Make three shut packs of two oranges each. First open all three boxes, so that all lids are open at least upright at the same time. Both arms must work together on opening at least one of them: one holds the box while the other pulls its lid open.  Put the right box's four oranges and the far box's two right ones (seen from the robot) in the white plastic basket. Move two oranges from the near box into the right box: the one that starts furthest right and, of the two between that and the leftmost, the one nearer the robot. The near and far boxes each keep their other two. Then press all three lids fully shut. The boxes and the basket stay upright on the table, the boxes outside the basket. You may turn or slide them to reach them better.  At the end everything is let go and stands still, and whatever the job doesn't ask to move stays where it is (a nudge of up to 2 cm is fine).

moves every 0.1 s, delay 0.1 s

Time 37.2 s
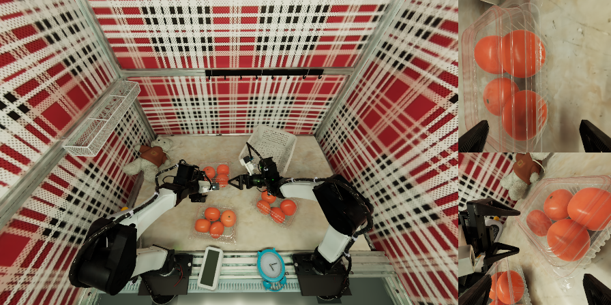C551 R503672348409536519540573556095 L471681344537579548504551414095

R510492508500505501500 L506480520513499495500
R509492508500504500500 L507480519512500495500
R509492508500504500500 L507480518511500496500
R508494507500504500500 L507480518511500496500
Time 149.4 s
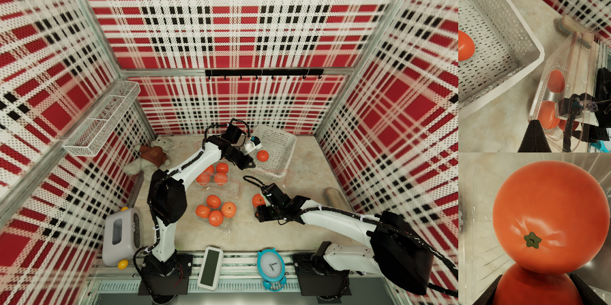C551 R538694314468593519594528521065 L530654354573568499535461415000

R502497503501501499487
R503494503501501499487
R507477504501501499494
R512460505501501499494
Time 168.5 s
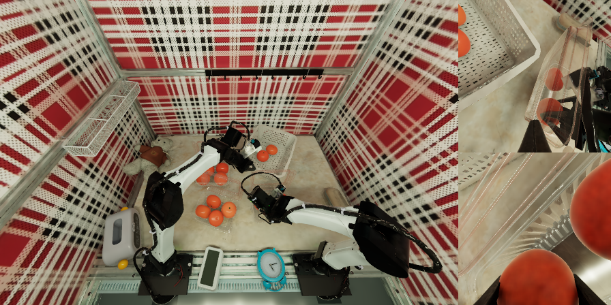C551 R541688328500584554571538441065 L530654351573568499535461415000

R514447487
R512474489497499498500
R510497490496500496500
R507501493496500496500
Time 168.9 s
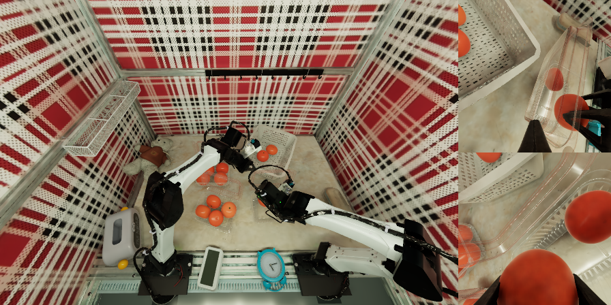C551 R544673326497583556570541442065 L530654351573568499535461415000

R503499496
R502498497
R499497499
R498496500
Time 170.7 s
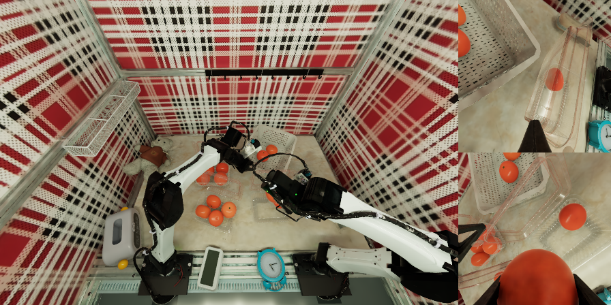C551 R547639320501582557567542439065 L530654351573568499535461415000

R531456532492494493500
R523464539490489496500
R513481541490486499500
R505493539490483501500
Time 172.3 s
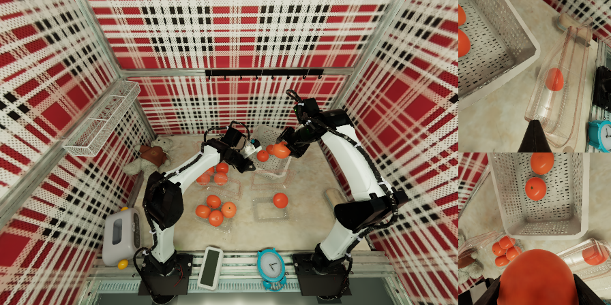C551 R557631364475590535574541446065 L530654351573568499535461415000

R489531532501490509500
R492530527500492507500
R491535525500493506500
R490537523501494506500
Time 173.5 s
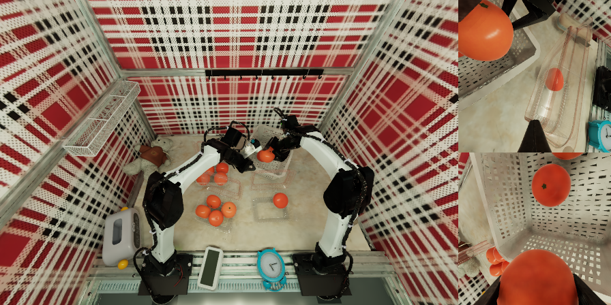C551 R549661379459587528574549454065 L530654351573568499535461415000

R491544516502496505500
R492538514502496504500
R491538513502496504500
R490535511503496504500
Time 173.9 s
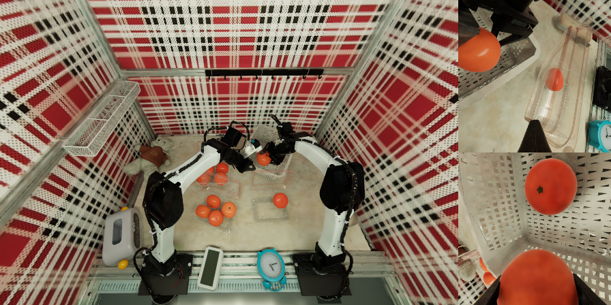C551 R547672382456586527573551454065 L530654351573568499535461415000

R490534510503496504500
R491533509502496504500
R491527506501496503500
R490522505501497503500
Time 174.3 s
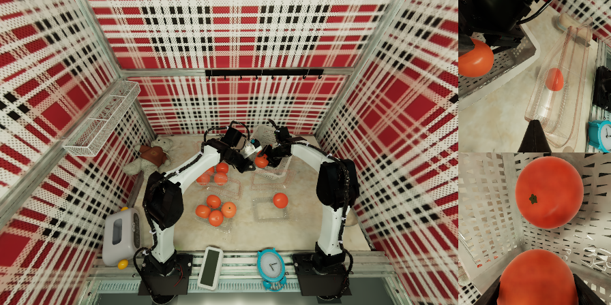C551 R546681385455585527572553455065 L530654351573568499535461415000

R490519504501497502500
R490519503501497502500
R491519502500498502500
R493518501
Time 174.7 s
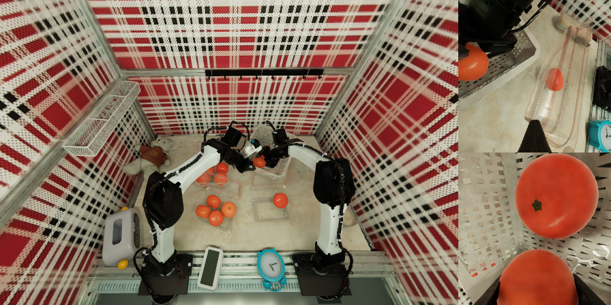C551 R543684386454584528573554457065 L530654351573568499535461415000

R493518501
R494517500499499502521
R494518500499499501521
R496515499499499501513
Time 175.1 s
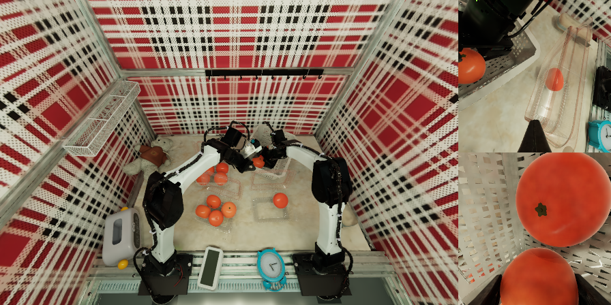C551 R542686387453584528573555458079 L530654351573568499535461415000

R497513498
R498512498
R498512498
R499512497
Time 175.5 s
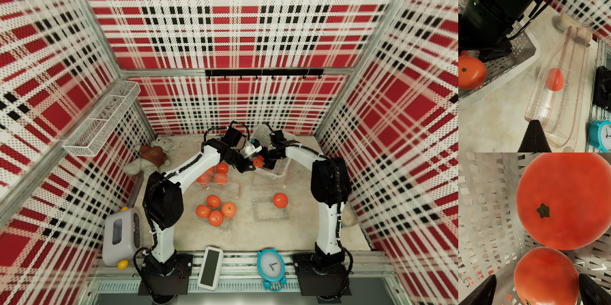C551 R541686388453584528573555458085 L530654351573568499535461415000

R499512497
R499511497
R499508498
R498503499
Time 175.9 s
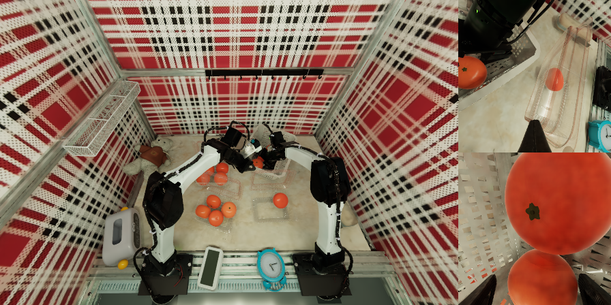C551 R541690387453584527573554458085 L530654351573568499535461415000

hold
hold
hold
hold
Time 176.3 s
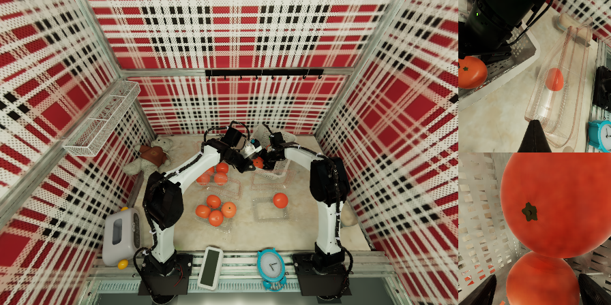C551 R541690387452584527572555458085 L530654351573568499535461415000

hold
R507487496
R514474492
R520463489
R518448489500501501500
R516437491
R511433493502502501500
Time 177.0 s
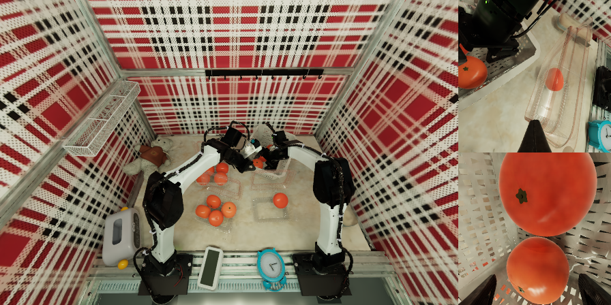C551 R544684384452584524572553455085 L530654351573568499535461415000

R507443494
R508445491501502501500
R509446487499503502500
R511440486498504502500
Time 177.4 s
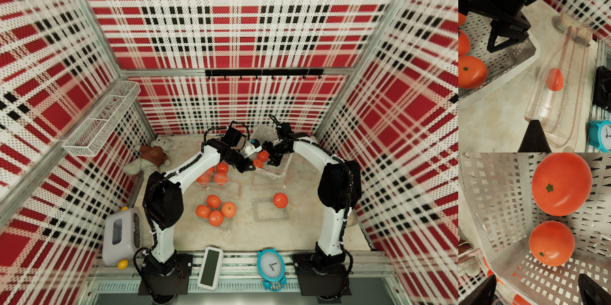C551 R545671383452584525571554455085 L530654351573568499535461415000

R510446488499504502500
R511444485500504501496
R511445480499505501500
R512442477498505501500
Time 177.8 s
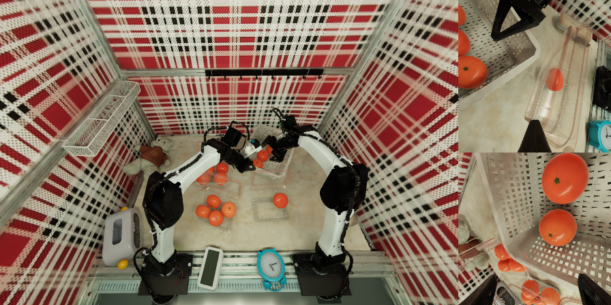C551 R546660380451584524569554452083 L530654351573568499535461415000

R512448481499505501500
R513449477499505501500
R514451473498506501500
R514448469498506501500
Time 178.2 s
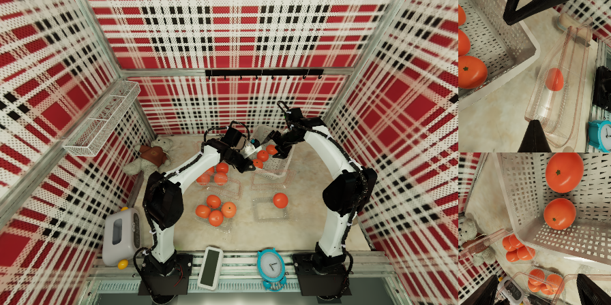C551 R547648376451584524567554449082 L530654351573568499535461415000

R512453474499506500500
R513454469500506500495
R515457464499507499495
R516457458498507498500
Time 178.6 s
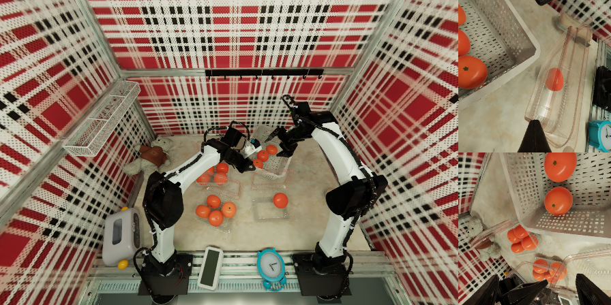C551 R549638370451584524565553445079 L530654351573568499535461415000

R515462466499506498500
R515467463500507497500
R517473458499508496500
R518475451498509494500
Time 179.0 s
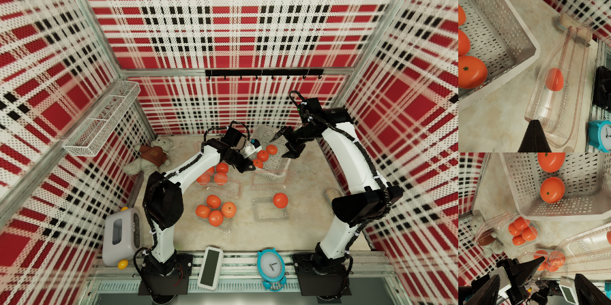C551 R551629361453585525562552441078 L530654351573568499535461415000

R516478459499507495500
R514487458499507493500
R516498456499508492500
R517503451499510490500
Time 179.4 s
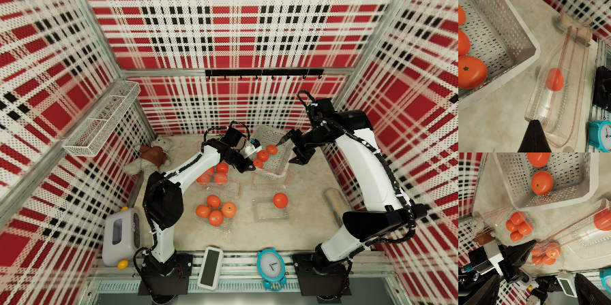C551 R554624349457587526560549437078 L530654351573568499535461415000

R516497462501509492500
R516500468504509491500
R518511469504510489500
R518521465503511486500
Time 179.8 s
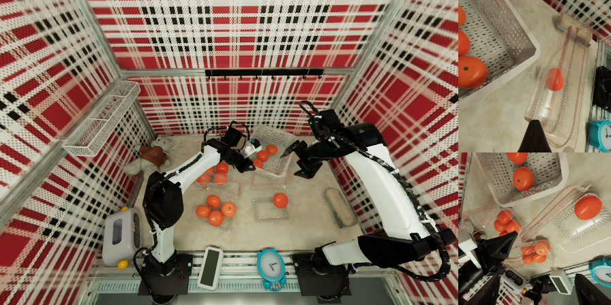C551 R557626336465590527560543433078 L530654351573568499535461415000

R517512475505510489500
R517513483508511488500
R518521487509512487500
R518530484509512485500
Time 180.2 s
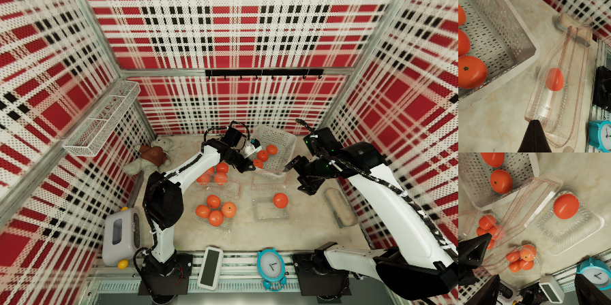C551 R559634325477593528561537430078 L530654351573568499535461415000

R517520490509511488500
R517519499511512488500
R517524504512513487500
R517534502511513485500
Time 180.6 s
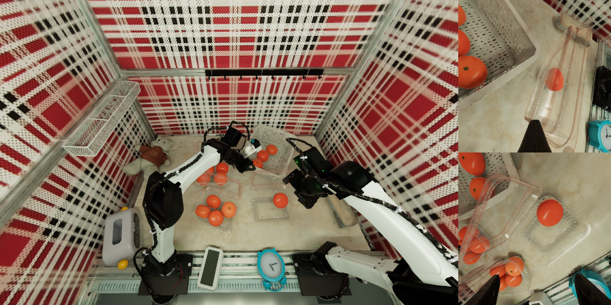C551 R561645320490594532561531427078 L530654351573568499535461415000

R516523504510511488500
R515520511512511489500
R514522515513511489500
R514530514513511487500
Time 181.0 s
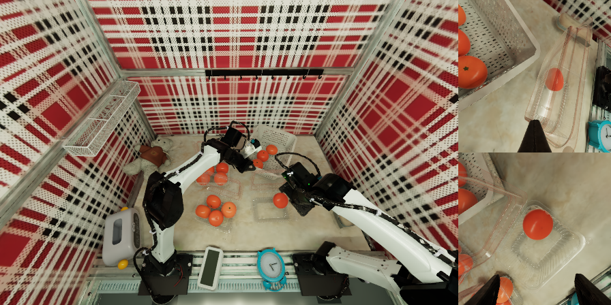C551 R563658319504593536559526424078 L530654351573568499535461415000

R513522513511510489500
R511517517511508491500
R510512518511507493500
R510512516510506493500
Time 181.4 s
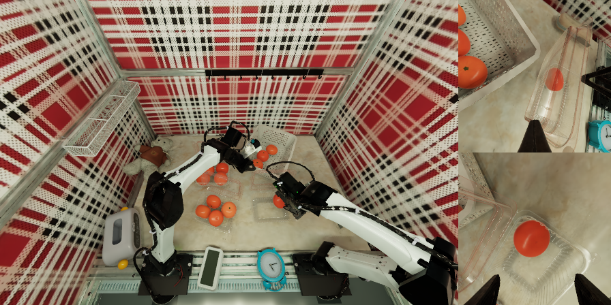C551 R565668321515591540557525422078 L530654351573568499535461415000

R509510514508505493500
R508506513507504494500
R508503511507504494500
R509502509506503494500
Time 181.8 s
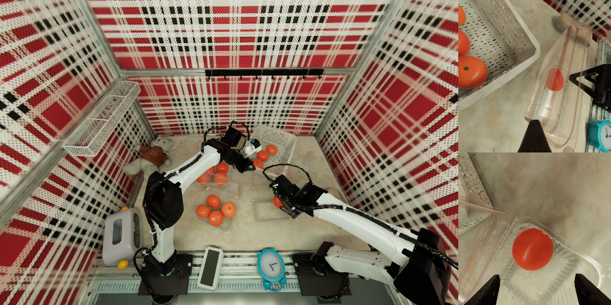C551 R565674324519589542556526421078 L530654351573568499535461415000

R509502508506503494500
R510503507505503494500
R510503506505503494500
R509500505505503494500
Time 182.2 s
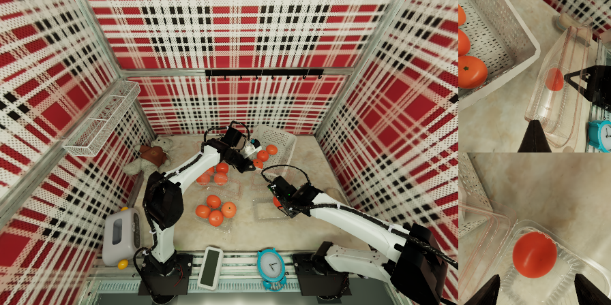C551 R565676325521587544555527421078 L530654351573568499535461415000

R509497504504503495500
R509495504504502495500
R510494503504502495500
R510495503503502495500
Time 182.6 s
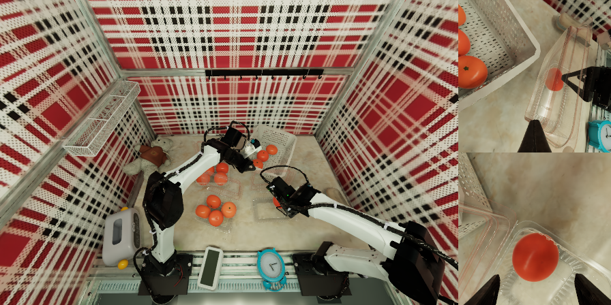C551 R565677326522587545555527421078 L530654351573568499535461415000

R510495502503502495500
R509496501502502496500
R508497500501502497500
R506498499
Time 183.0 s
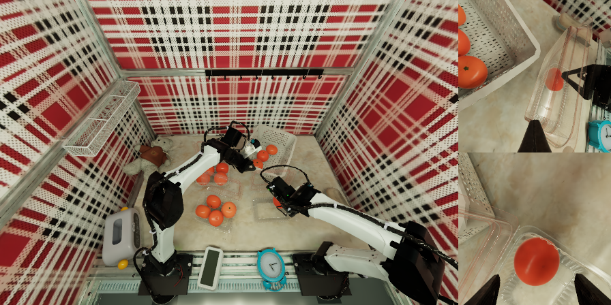C551 R566677327524585547555528421078 L530654351573568499535461415000

R503498499
R501499499
hold
hold
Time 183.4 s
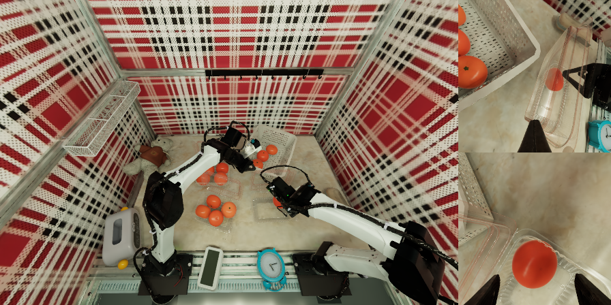C551 R567676327526584547555527421078 L530654351573568499535461415000

hold
R498507501500499507500
R498515501500499513500
R495526504500499512500
R487531509500497509500
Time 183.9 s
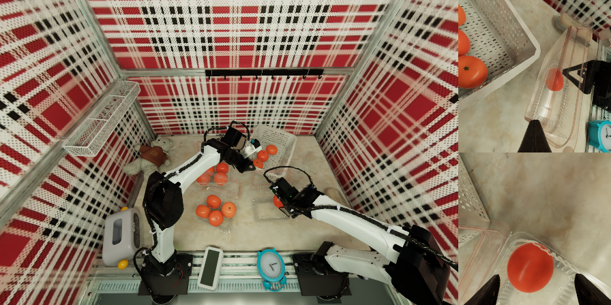C551 R571680326523586546550530419078 L530654351573568499535461415000

R482528512500496506500
R483524512500496505500
R485521510500496504500
R487519510501497504500
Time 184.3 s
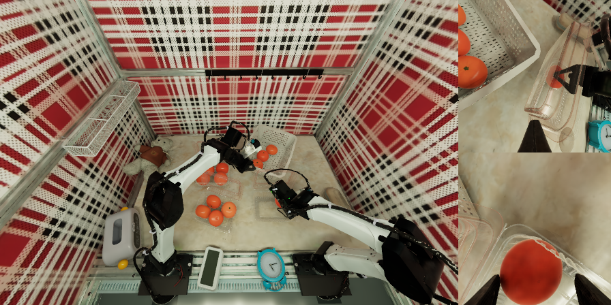C551 R568687328521586546550531419078 L530654351573568499535461415000

R489515507500497503494
R491511505500497503494
R491506503500497503487
R493506502499497502487
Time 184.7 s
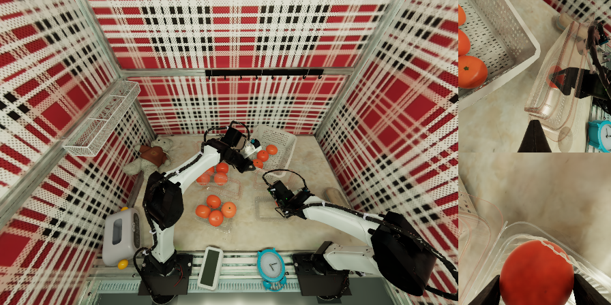C551 R567690329520586547550533420070 L530654351573568499535461415000

R493506501498497502487
R494506501498497502487
R495501499498497501494
R497497498499498501494
